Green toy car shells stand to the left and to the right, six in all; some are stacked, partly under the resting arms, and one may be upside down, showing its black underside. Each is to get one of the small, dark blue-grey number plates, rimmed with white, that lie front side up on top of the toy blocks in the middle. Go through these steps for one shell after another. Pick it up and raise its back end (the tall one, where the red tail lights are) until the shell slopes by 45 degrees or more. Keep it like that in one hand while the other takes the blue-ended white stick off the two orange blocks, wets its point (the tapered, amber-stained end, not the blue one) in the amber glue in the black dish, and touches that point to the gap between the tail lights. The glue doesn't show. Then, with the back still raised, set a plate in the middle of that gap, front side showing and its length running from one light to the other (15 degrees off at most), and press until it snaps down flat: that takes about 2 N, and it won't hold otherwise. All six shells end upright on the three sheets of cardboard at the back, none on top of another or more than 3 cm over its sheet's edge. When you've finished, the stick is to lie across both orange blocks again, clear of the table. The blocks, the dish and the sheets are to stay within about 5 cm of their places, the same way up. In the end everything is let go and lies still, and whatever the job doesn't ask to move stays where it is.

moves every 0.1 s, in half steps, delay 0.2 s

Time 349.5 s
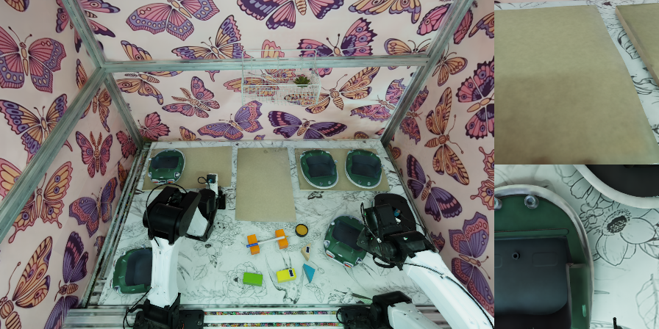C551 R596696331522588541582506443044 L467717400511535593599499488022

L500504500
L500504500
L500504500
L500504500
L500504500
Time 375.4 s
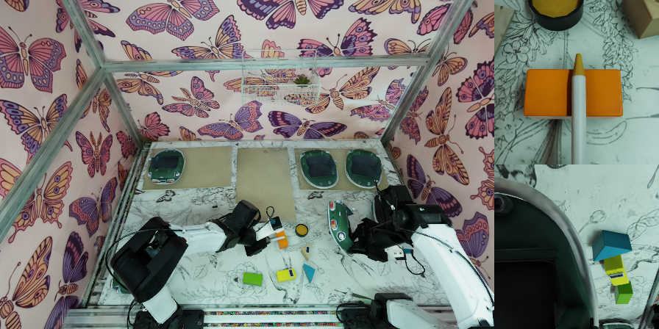C551 R573682321455589509480500402019 L517712339564576514524498403007

L522454496486480528494
L522464496482472536494
L516482498478466544494
L510506500475462552494
L507516500473460556494
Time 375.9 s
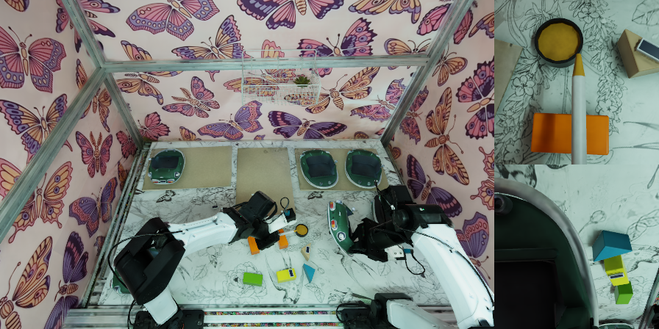C551 R573682321456589509480500402019 L525702340556582515529497404007

L506514501473460556494
L503508500474460555494
L498508497476462554494
L490510493477464553494
L475512487482474542494
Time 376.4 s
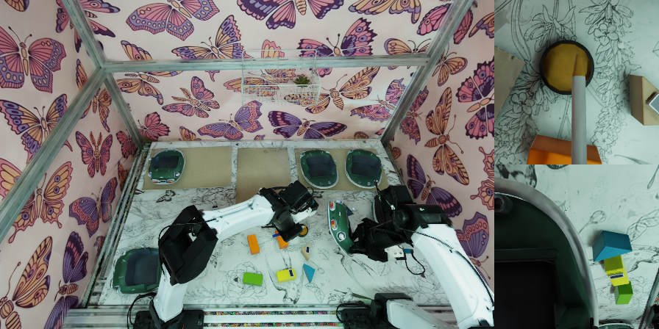C551 R573682321456589509480500402019 L536701344530595511547495412007

L465522484487480533494
L459526483489486526494
L471522489495490519494
L482520493497494512494
L486518495500494510494
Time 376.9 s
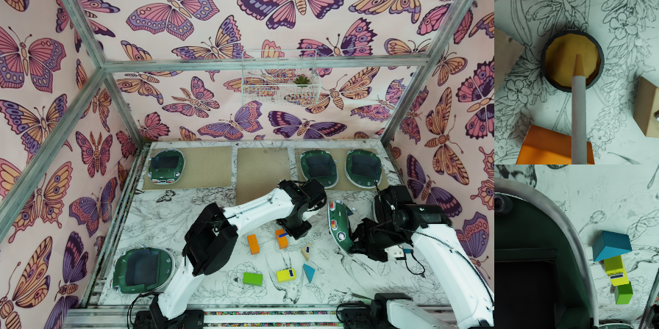C551 R573682321456589509480500402019 L536703343513599504558496419007

L488516497500496507494
L488522497500496507494
L486528495499496508494
L485528494499496508494
L484524495499496508494
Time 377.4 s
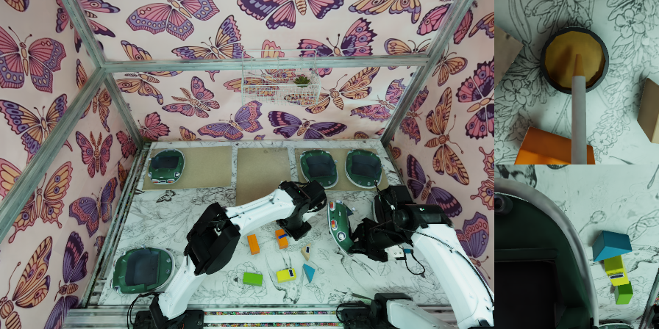C551 R573682321456589509480500402019 L536705343511599504559497419007

L484518495499498508494
L485516494499498508494
L486514495499498508494
L485514494499498508494
L485514494499498508494
L488510494500498507494
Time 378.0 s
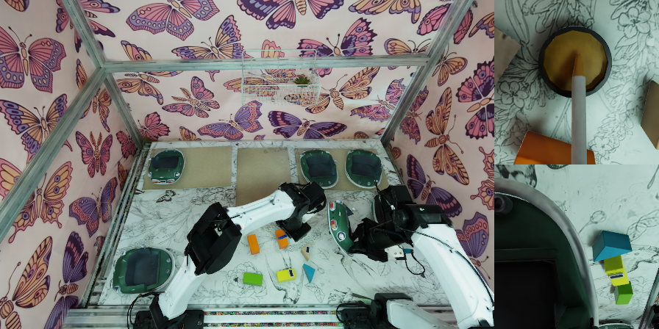C551 R573682321456589509480500402019 L536707343511599504559497419007

L490506497
L493506498
L492506499
L492506499
L492506499
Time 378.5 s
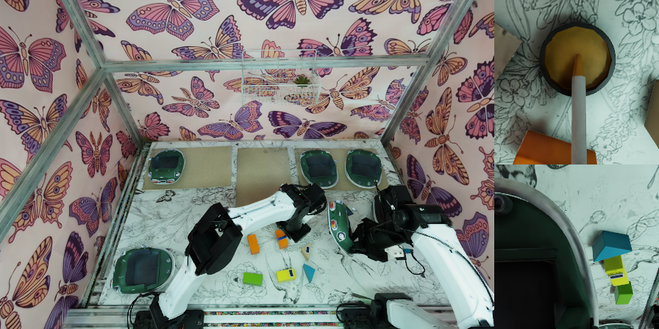C551 R573682321456589509480500402019 L536707343509599505560499420007

L493506498
L493506498
L493506498
L493506498
L493506498
L492506499
L496494498
L499482498
L499460498
L502440499498498501494
L507420492498488494494
L508408484499478488494
L504406469498466484494
L504392459499456478494
L507376457500450470494
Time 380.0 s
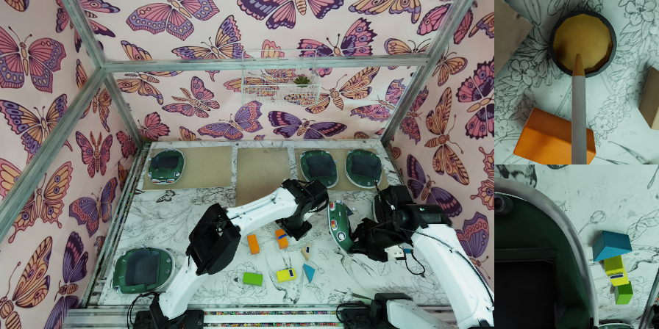C551 R573682321456589509480500402019 L534702341505600503565499424007

L502374453498446468494
L499384453494444469494
L498394451491442472494
L504400449488444471494
L509400446488444471494
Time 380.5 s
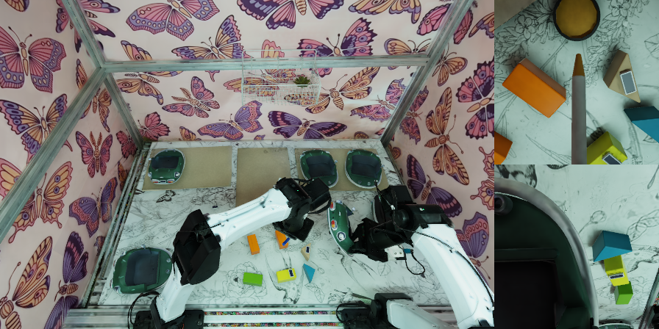C551 R573682321456589509480500402019 L534687334514599506584491447007

R485510494500490500490 L513398445487444470494
R472522486500480500490 L516398445485444471494
R473520485500482500490 L514414462491458474494
R473528481497482500490 L513412467491462474494
R474528479497482500490 L511412469492464473494
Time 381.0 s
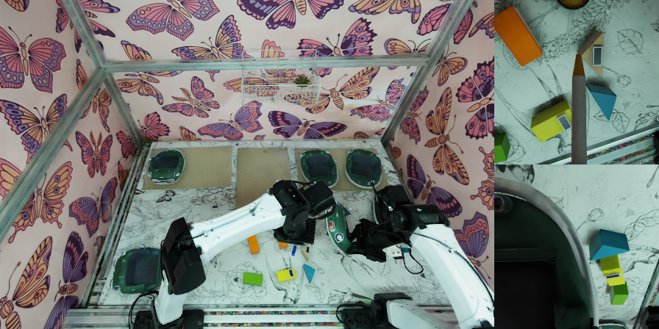C551 R571683321455589507485500401019 L535677324521598505596480478007

R472530476497480500490 L511406469492466473494
R481524482497488500490 L511412474495476474494
R486522485497490500490 L509416478496480475494
R487520487497490500490 L504424479496482478494
R487522483497490500490 L506426478496484478494
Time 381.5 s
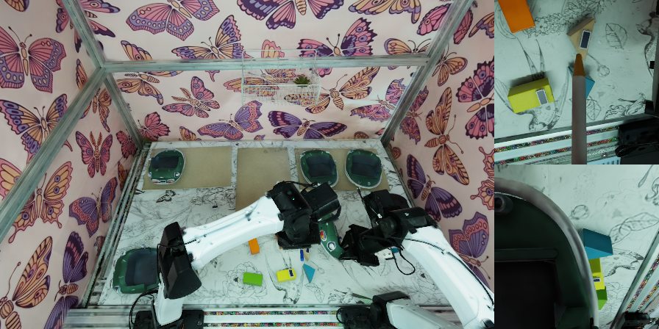C551 R566686318455589502497501400019 L536671319525597504597475499007

R487522483496490498490 L506426478497486477494
R488522484496490498490 L507424480497488477494
R489520486496492498490 L505424481497488477494
R491522484496492498490 L505426481497488477494
R493520485494494499490 L504432482499492478494
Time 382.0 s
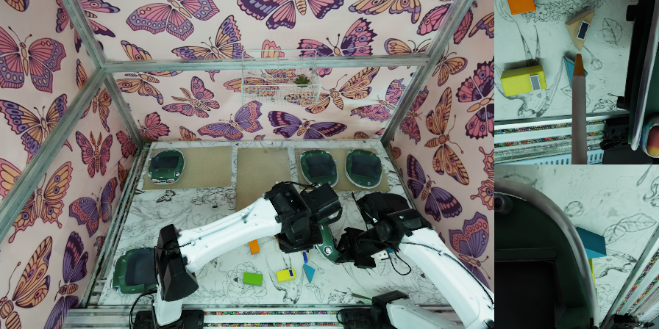C551 R564688316455589499504501400019 L537668316527596504596473510007

R496518488 L505434486500496480494
R498514491 L503438490501498482494
R498514491 L504442492502500483494
R500514490 L504444492502502483494
R499514488 L504444492504502482494
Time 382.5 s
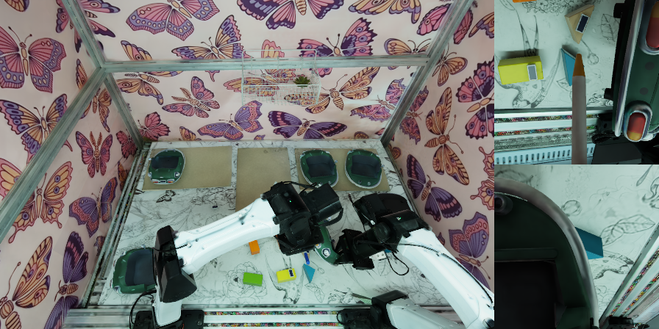C551 R563689315455589498507502400019 L537666315529596503595471516007

R498510491 L502452493503502485494
R498506494 L501466494501502489494
L504484499
L503502500
L501510502
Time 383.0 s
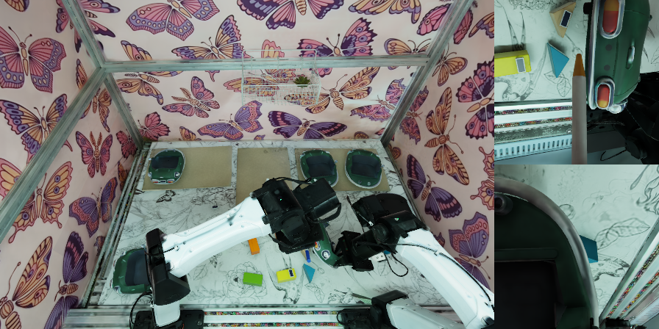C551 R563690314455589496508500400019 L537658314536593505592464515007

L501510502
L500510503
L500510503
L500510503
L501510502
L501510502
L501508502
L501508502
L518504494
L530500487501502502494
L530494487
L524494489
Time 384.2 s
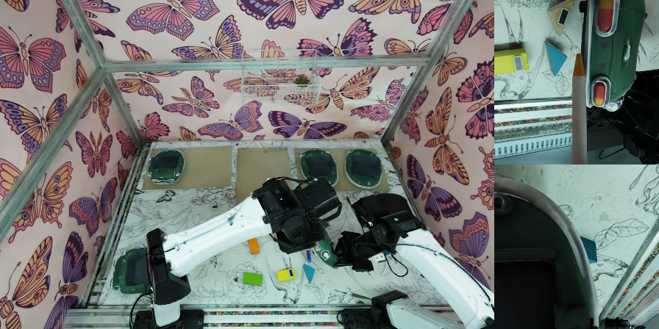C551 R563690314455589496508499400019 L538659314536593504592464514007

L516498498
L514504505
L515510506
L515512506
L514514505
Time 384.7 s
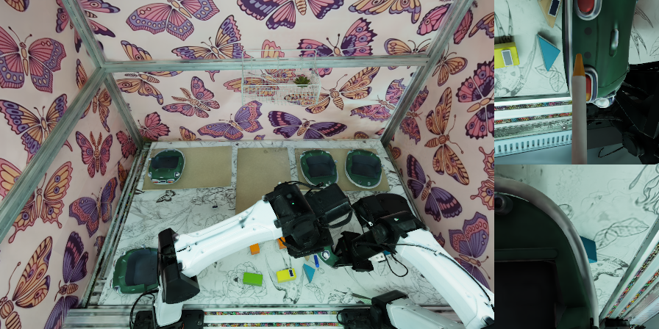C551 R563690314455589496508499400019 L542660311535594503593465513007

L514516505
L515514506
L514512505
L511508504
R500496503 L511506504
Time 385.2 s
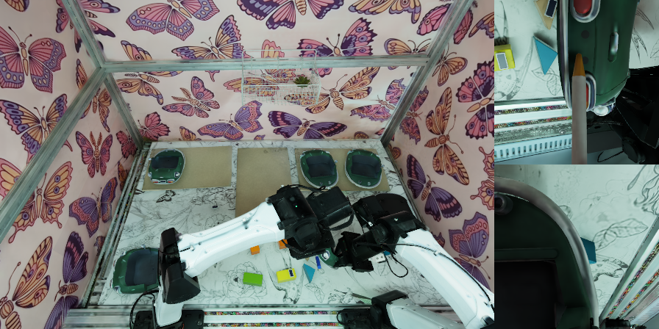C551 R563691314455589496507499400019 L543663312535593503593465513007

R497496502 L509506506
R497496502 L509506506
R497496502 L508506504
R497494502 L508504504
R496494501 L508502504
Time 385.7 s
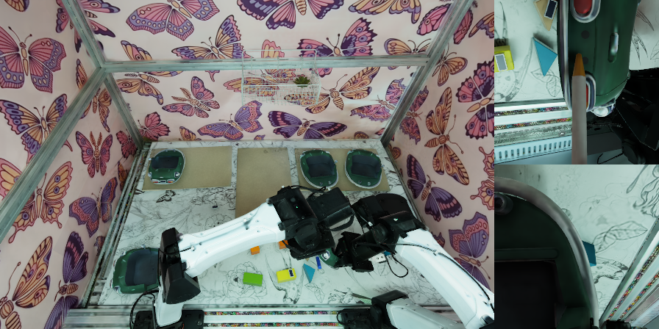C551 R563691314456590496507498400019 L544664312535593503593464513007

R494494502 L506500505
R494494502 L505500504
R494494502 L504502502
R496494501
R496494501
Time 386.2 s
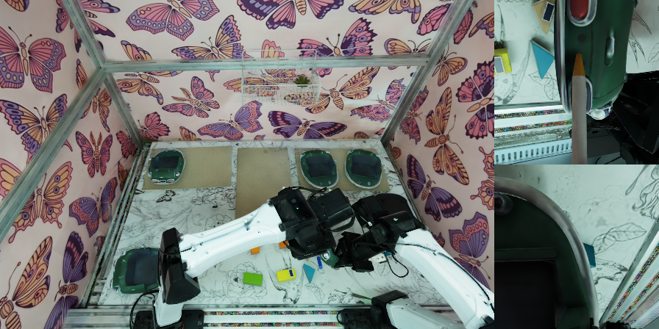C551 R563691314457590495506498400019 L544664312536593505592464514007

R496494501
R496494501 L496478511513496497494
R497494502 L491454522527490492494
R497494502 L474436532540484490494
R500496503 L455420537547480486494
R504500502 L424428538549480488494
R511510501500504493490 L404438539551482491494
